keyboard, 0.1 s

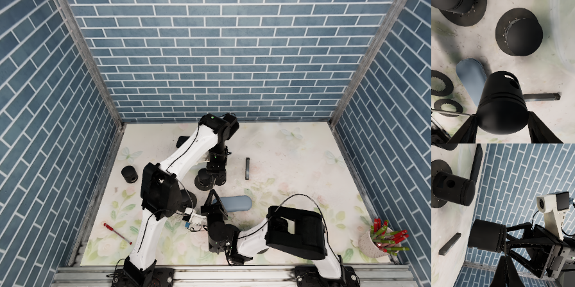R -13 744 381, -9 0 100, -32 -95 -3, 2. L 8 727 470, 6 100 0, 12 -1 99, 56. Camera 889, 0 77 64, 100 0 0

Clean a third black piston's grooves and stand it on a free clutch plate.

R> d1 x2 L> x41
